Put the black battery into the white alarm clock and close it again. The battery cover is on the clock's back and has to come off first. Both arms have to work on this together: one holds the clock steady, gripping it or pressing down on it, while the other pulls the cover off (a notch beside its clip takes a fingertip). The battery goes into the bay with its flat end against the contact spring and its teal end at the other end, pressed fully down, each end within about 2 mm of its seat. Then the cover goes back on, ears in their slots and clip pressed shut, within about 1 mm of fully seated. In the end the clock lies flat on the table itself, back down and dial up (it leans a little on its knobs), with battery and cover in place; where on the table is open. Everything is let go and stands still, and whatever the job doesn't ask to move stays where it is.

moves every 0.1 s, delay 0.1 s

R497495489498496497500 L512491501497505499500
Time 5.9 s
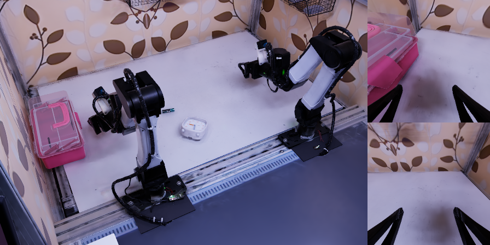C544 R570708557454523586589503546092 L423722491436547561569501572093

R494490477497491495500 L524482502495510498500
R492485469497488493500 L532473503494513497500
R488489463495485491500 L537471505492516497500
R487501460490484488500 L539478503489517496500
R489505464489485488500 L537487500487516496500
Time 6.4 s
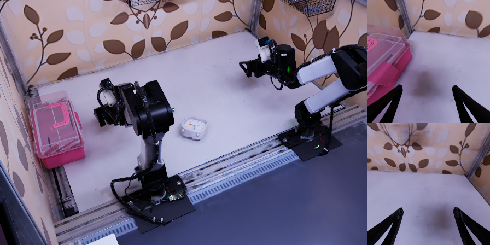C544 R568701549447525581584500555092 L432713492445550566578502563093

R490504463490485487500 L540491498486517495500
R490503460490484487500 L541490498486517495500
R490503462491485488500 L537489499488516496500
R491501461492485488500 L538486499489516496500
R491502459492485488500 L540486498488517496500
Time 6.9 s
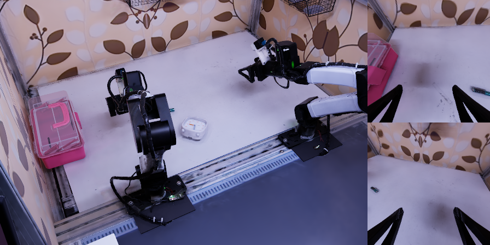C544 R564699534436540566571495571092 L448707493463563568590506544093

R493501464493486489500 L537487498489515496500
R494498463493486489500 L538485498490516496500
R494498462493486489500 L540486497489517496500
R494497464494487491500 L536487497491516497500
R496497464495487490500 L538485498491516496500
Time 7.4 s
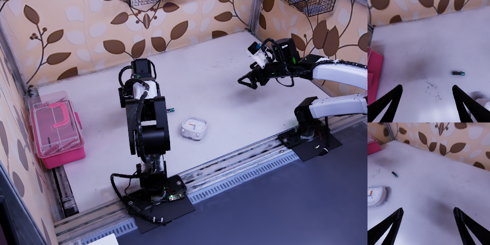C544 R560698520431552550556494583092 L461702494478572566597506525093

R497497463495487490500 L539486497489517496500
R497495468496489491500 L536487498490515496500
R497494468496489491500 L537486498490516496500
R498495467496490491500 L539487496489517496500
R498496470495491491500 L536487496490516497500
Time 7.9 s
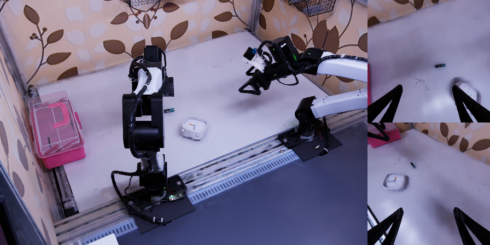C544 R556696506428562533537494593092 L475696495494579561600503505093

R498497470495491491500 L524491496493511498500
R498496472495492491500 L511497494495505498500
R497495471495492492500 L504499495497502499500
R499495482497496494500 L503497498
R500496487497497495500 L503496500
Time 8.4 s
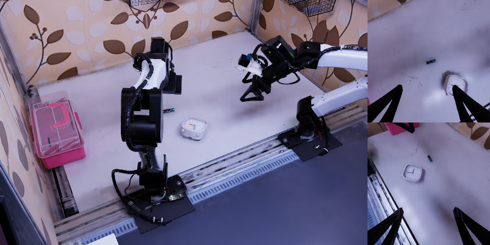C544 R554695493431571516520497598092 L482694494501583555600501495093

R500495489498498496500 L503495500
R499493487498497497500 L503495501
R499493488498497498500 L502496501
R499493491498498498500 L501498501
R499494492498498498500
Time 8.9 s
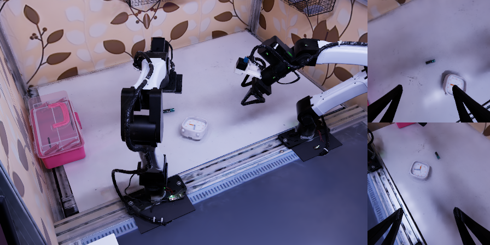C544 R553695487435575510514499599092 L483693494502583556600501494093

R498493491498498498500
R498493490498498499500
R499493491499498499500
R500494494
R500494498
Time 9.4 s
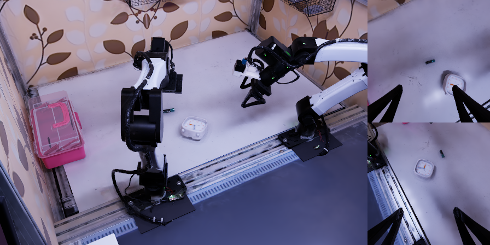C544 R552695484437577506510500600092 L483693494503583555600501494093

R500494500
R500494501
R500494501
R500493501
R500494500
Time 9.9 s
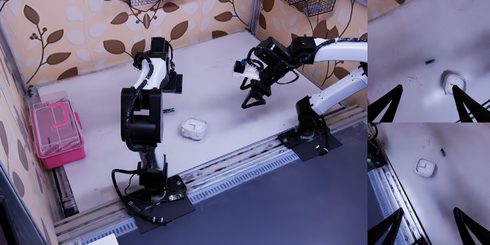C544 R552695484438578506510500600092 L483693494503583555600501494093

R500496500
hold
hold
hold
hold
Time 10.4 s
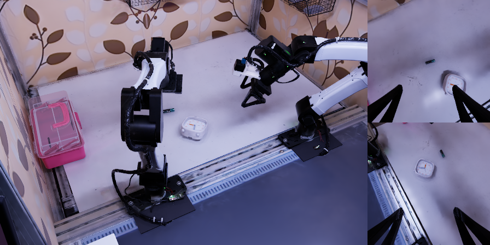C544 R552694484438578507511500599092 L483693494503583555600501494093

hold
R487507503497503498460 L490497495
R475515507495507495460 L479495490
R469517508494508495460 L475494487
R463521510493510494470 L473491483
R461519511493511496480 L476491481500503500500
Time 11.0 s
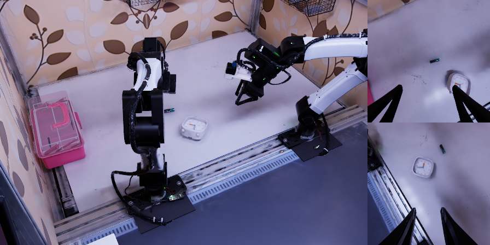C544 R547699485445584506516503599036 L476692492501583556600501496093

R462510511493511499495 L479494481499504500500
R460513511493511499500 L489496486499504499500
R463516510493511498500 L499497491500504499500
R465518509493510498500 L504497495500504499500
R475513506495507499500 L503497496
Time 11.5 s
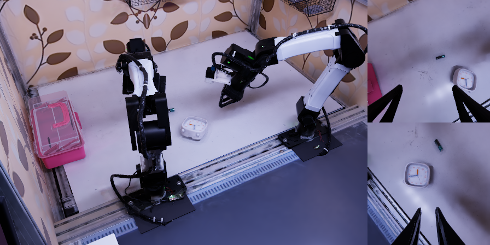C544 R534707489454588507529508595024 L469691488502584555600501495093

R480510506496505500500 L502497497
R482509505496504500500 L501497497
R482511505496504500500 L501497497
R485513504496504499500 L500497498
R488511503497503499500
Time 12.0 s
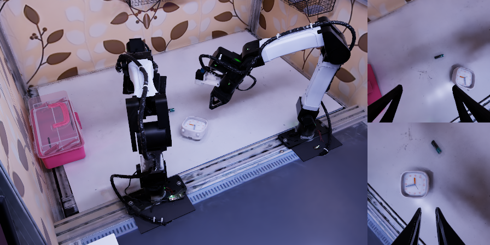C544 R527711491456590507536510593024 L470690487504584555600500493093

R488509503497503500500
R489509503497503500500
R489509503497502499500
R490510503497502499500
R492508503
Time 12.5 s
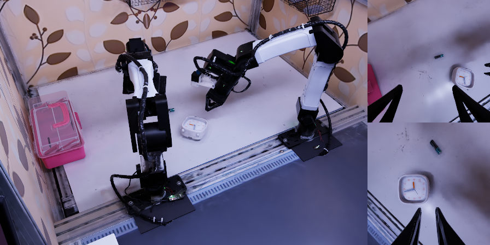C544 R523713491458590507539511591024 L470690487504583555600500493093

R495507502
R497506501
R497505501
R497505501
R497505501
R497505500
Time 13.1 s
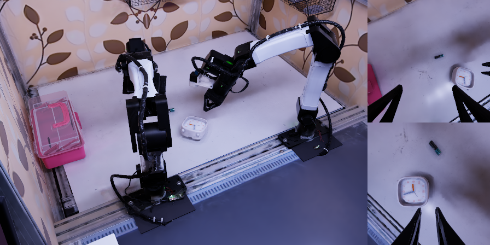C544 R522714492458591507540512591024 L470690487504583555600500493093

R498503500
hold
hold
hold
hold
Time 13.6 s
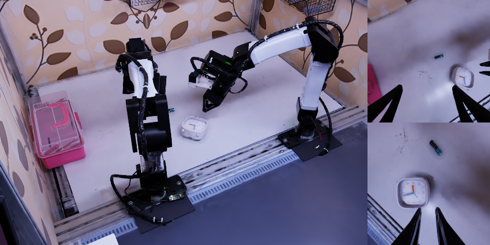C544 R522715492458591505540513591024 L470690487504583555600500493093

R496511500
R493519500501500500500
R491525500
R494522500
R497520501
R498517500
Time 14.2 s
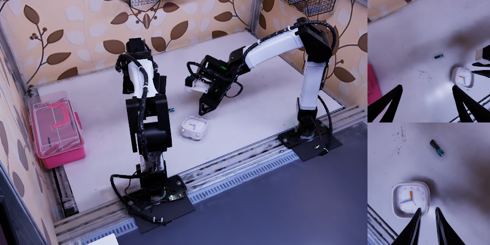C544 R518720493457590505540514591024 L470690487504583555600500493093

R499517500
R501517500
R502516499
R503516499
R503516499
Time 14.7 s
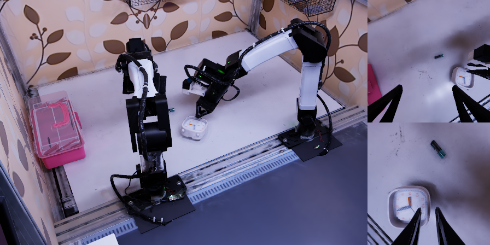C544 R515724493456590506540514591024 L470690487504583555600500493093

R503516499
R505514499
R506511499
R507509499
R507509499
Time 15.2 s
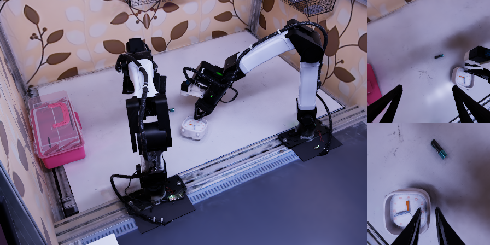C544 R514726493456589506540514591024 L470690487504584555600500493092

R508509498
R507508498
R504505499
R502502499
hold
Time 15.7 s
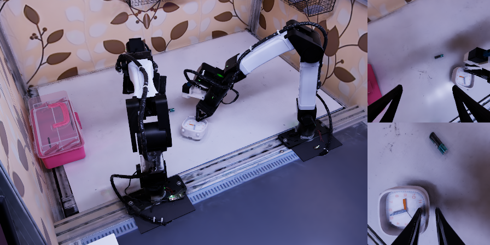C544 R516728493457590505540514590024 L470690487504584555600500493092

hold
R501500500501500501475
R500500501501500501475
R501500501501500500492
R502500501500500500494
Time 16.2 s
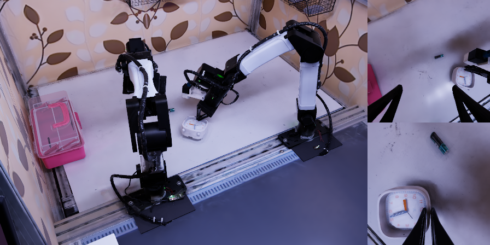C544 R516728493457590505540514591006 L470690487504584555600500493092

R501500501500500500494
R501500501500500500494
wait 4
R501489500
R501478500
R501473503493504498494
R499467506487508498494
R493463508481512500494
R492464507477513500494
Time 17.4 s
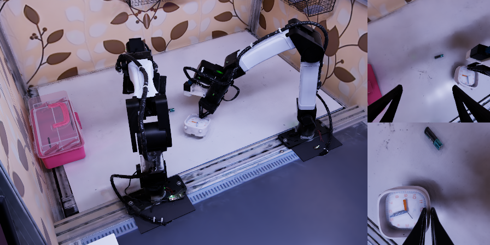C544 R518725495462592503545516588006 L470690487504584555600500493092

R494469502474513499494
R496475499472512498494
R497480497471512497494 L500498500505495495500
R498481496471512496494 L500497499510491491500
R496479496471513497494 L502496499514488486500
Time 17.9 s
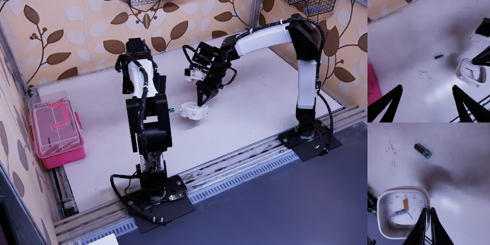C544 R517717500463592486561535571006 L469690487504583556600499495092

R495476497471513498494 L505495499516487483500
R495476497471513498494 L507493502517487482500
R495477498471513498494 L508493504517487481500
R495478497471513498494 L509493504518487481500
R495477497470513498494 L510492505518486481500
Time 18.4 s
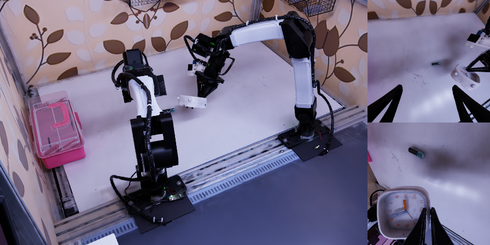C544 R517713503463587468575548545006 L470689486506571571598482510092

R495477497470513498494 L511492506518486481500
R494476498470513499494 L513492508519486481500
R494476498470513499494 L514493509519486481500
R494475499470513499494 L513493509518484482500
R494475499470513499494 L513492510519483482500
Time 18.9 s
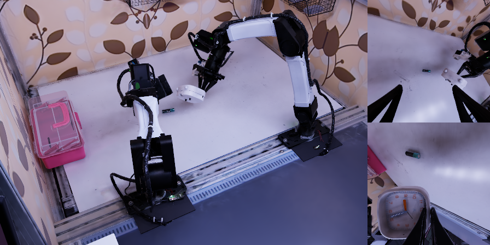C544 R517710507460577451584553515006 L475689486507554584589458520092

R493474500469513500494 L513491512519482482500
R494474500469514500494 L513493513519481482500
R493473501469514500494 L512492514520480481500
R493472501469514500494 L513491514521479481500
R492472502469514500494 L513491515521478481500
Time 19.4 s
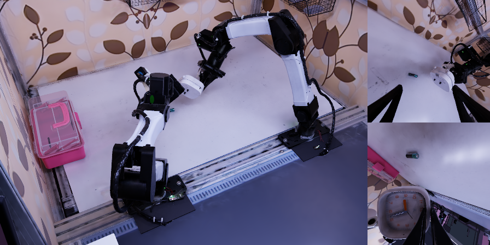C544 R517706510452562438586548481006 L486689490502535594573436522092

R492471503469514500494 L515492517521478480500
R493471504469515500494 L514492517522477480500
R492470505469515500494 L515490517523477479500
R493470506469515500494 L516487517524477478500
R493473506470514500494 L515485515525478478500
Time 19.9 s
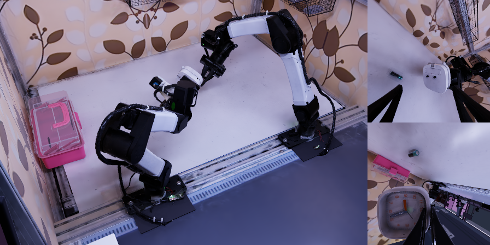C544 R517702513443547433582536456006 L497694497491524597559423524092

R494477505472513501494 L512481514524480479500
R494479504474511501494 L510477512523482480500
R494479502481507503494 L503475506518487484500
R494476502484506505494 L502481503515490487500
R494476502486505505494 L502488502511492489500
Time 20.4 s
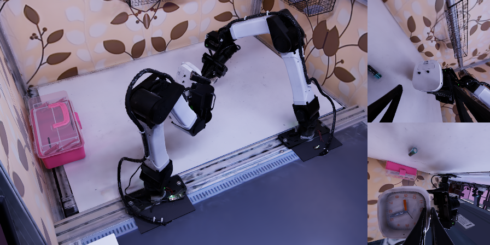C544 R516701516435535432576520438006 L504692503476507597541410517092

R496477502486505505494 L506496504508493492500
R496474503488505506494 L507498503507494493500
R497473503489504506494 L505498502506495494500
R497471502490504507494 L505499501505496494500
R497468502491503508494 L505499501505496495500
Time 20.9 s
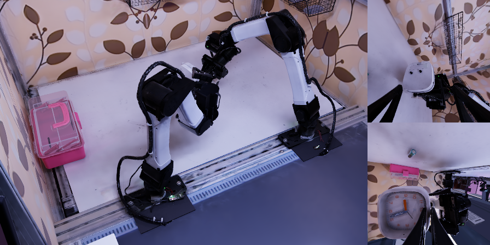C544 R515702517432531433572510432006 L507691506469501595532406511092

R498468501491503508494 L507501501504496495500
R498469501493502508494 L505502499503497497500
R498470500494501508494 L502502498502499498500
R498470499495500509494 L500501497
R499470499495500509494 L500502497
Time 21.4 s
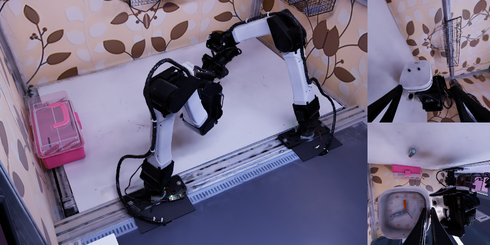C544 R515701517430528434570506429006 L509690507466498594528404508092

R499471499496500509494 L500504497
R499474499497500508494 L500504497
R499481499497500506494 L500505497
R499489499498499504494 L500505497
R499496500 L500505498
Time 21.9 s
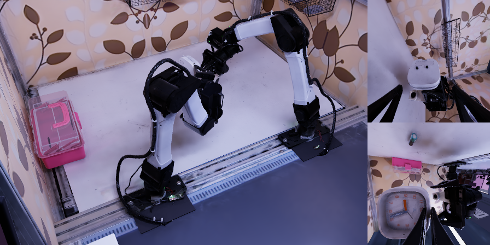C544 R515694517428522434569509428006 L509690506466497594527404507092

L500504498
L500503499
R499503501
R499504501
R500505501
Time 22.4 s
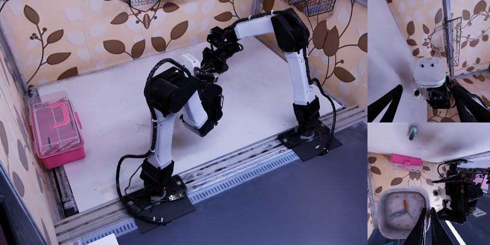C544 R515692517428520433569510428006 L509691506466498594528404508092

R500505501
R500505501
R499505501
R499505500
R500503500
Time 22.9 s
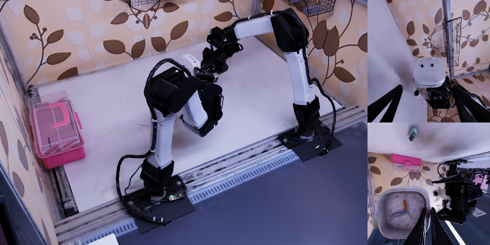C544 R515693517428520433569510428006 L509691506466498594528404508092

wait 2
L499499507501501497500
L498499513503502494500
L497498519503502494500
L496496524503502495500
L498493525503503496500
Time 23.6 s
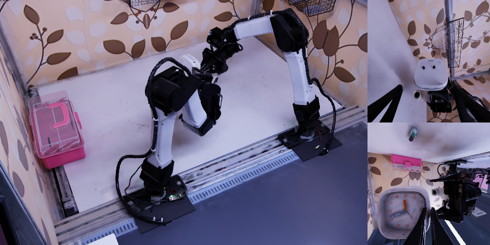C544 R515693517428520433569510428006 L507692508465498594525404508092

L499493524502503498500
L501496518501503499500
L501497517500503499500
L501498516500503499500
L500497516
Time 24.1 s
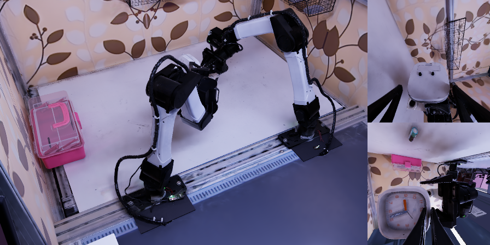C544 R515693517428520433569510428006 L505691515466497594523403505092

L500498515
L501498514
L501498514
L501498514
L501498512
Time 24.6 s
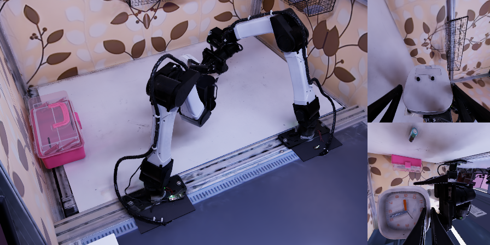C544 R515693517428520433569510428006 L504691519466497594523403505092

L501498509
L502498507
L502498506
L502498506
L501498506
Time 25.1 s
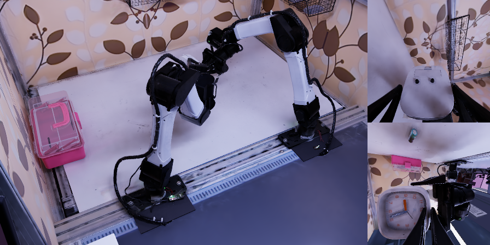C544 R515694517428520433569509428006 L504691520467497594523403505092

L501498505
L501499503
L501499502
hold
hold
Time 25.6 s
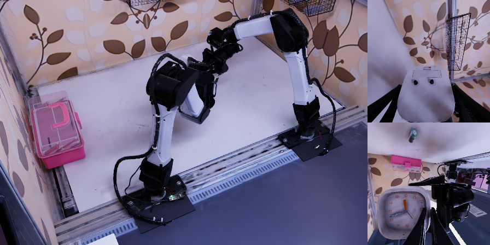C544 R515694517428520433569510428006 L504691521468498595523403506092

hold
hold
L500499500501500500460
L500499500501500500460
L500497499501500500460
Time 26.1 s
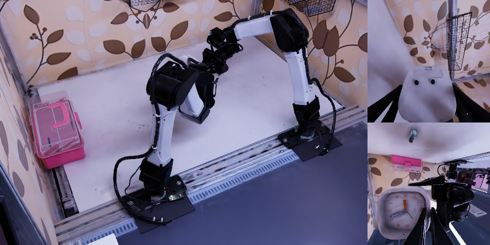C544 R515693517428520433569509428006 L504691521468498595523403506088

L500497499501500500460
L500497499501500500460
L500497499
L500497499
L500497499
L500497499
L500497499
L500497499
L500498499
L500498499
L500498499
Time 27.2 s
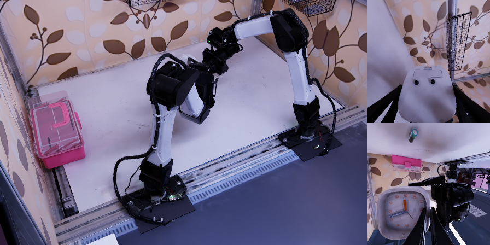C544 R515693517428520433569510428006 L504691521468498595523403506088

hold
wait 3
R500500500500500500516
R500500500500500500516
R500500500500500499513
L500502500
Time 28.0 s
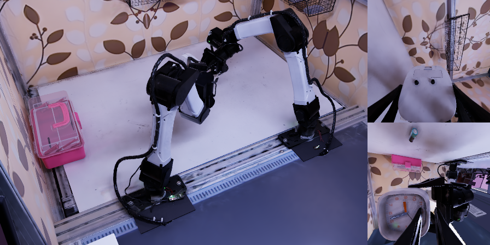C544 R515693517428520433569510428020 L504690521468496595522403504088

L500504500
L500504500
R509498509 L499504500
R518495518 L499504500
R517498524508499499487 L500506498495503507490
R514504522515496497487 L501508497492507513490
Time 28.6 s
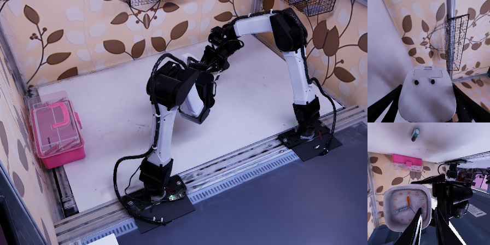C544 R517691521427520434568511428017 L504690521468497595523403504088

R510508513521493495494 L503508496490511518490
R506508510524491495500 L504505497490512520490
R506510510525492494500 L506504498490514521490
R505513512525492494500 L507506498490515522490
R504513508518494494500 L507507498490516523490
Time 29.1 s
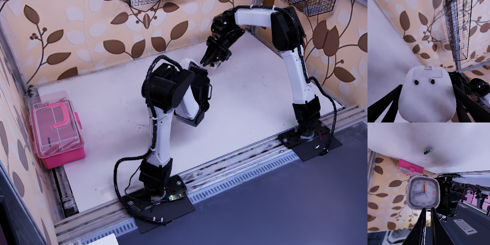C544 R519691529431540439572528437007 L504694519479503598543411512088

R503511504511496496500 L508508498490516523490
R502510501505497497500 L509507498490517523490
R501508499503497498500 L510507497491517523490
R500506499501498499500 L509508497491518522490
R499505499 L510509497492518522490
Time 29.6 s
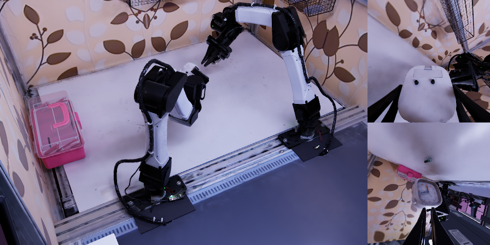C544 R521692531435549442575532443007 L506697518495512599567427512088

R499504499 L510510497492519522490
R499503499 L511509497492519521490
L511509496493520521490
L511508496494521520490
L511507497495522519490
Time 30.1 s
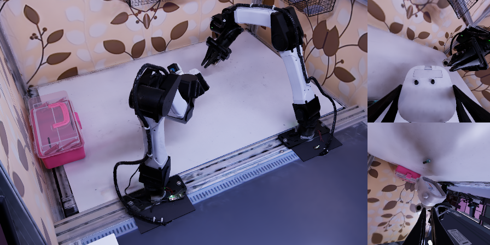C544 R521694530436550442576532444007 L508702516512525596585447503088

L512507497496522519490
L514504498497523518490
L515501500498524517490
L515497502500525515490
L515496502501526514490
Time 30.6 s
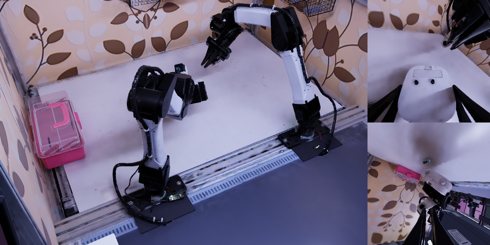C544 R521694530436550442576532444007 L510709514529539587593467484088

L515498500502527513490
L516500500502528512490
R500501503508498499500 L516504499502528511490
R500503506516496498500 L517507500502529511490
R501504507523495497500 L517510499502530509490
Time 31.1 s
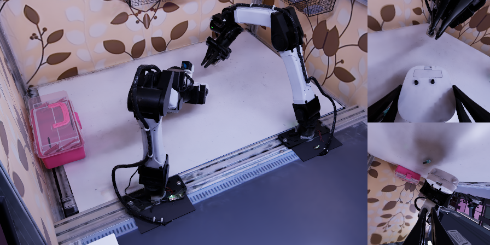C544 R521694531437552442577533445007 L513710513547546576588481457088

R502504507528494497500 L517511498503530508490
R504502505530494498500 L517511497505531506490
R506499503532494499500 L517511496506531504490
R508499500533494499500 L517511496507531501490
R507502500533494499500 L517510496508531500490
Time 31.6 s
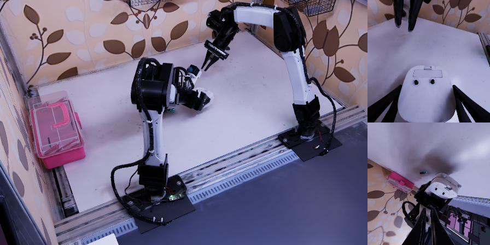C544 R521698530446570454584540462007 L517717512564550558571490430088

R507506500533494500500 L517511495509531497490
R507508500534494500500 L516511494510531495490
R508509498534494500500 L515513493512530492490
R507508498535494501500 L515514492512529490490
R507509497535495502500 L512512493510522491490
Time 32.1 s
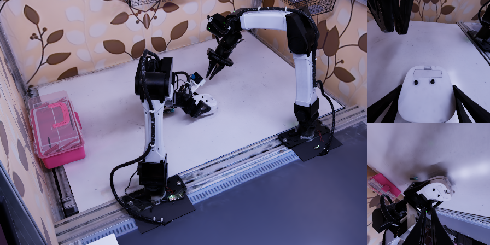C544 R526704523455585473589543486007 L521725511581546538545495411088

R507511497535495503500 L509508496509515493490
R507512498534496503500 L506503498506509495490
R504509501532497504500 L504503499503506496490
R501505505528498505500 L503503499501504496490
R499502508524500506500 L502503499500503497490
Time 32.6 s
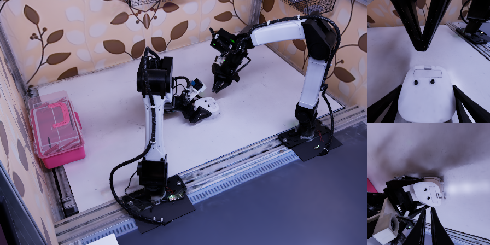C544 R532713513461592496591539510007 L524728510587539530532500405088

R498499510521500506500 L502504499500503497490
R498498509518501506500 L502504499500503497490
R497496508516501506500 L502505499500503497490
R497495507514501506500 L501505499499502498490
R498494507513501506500 L501505499499502498490
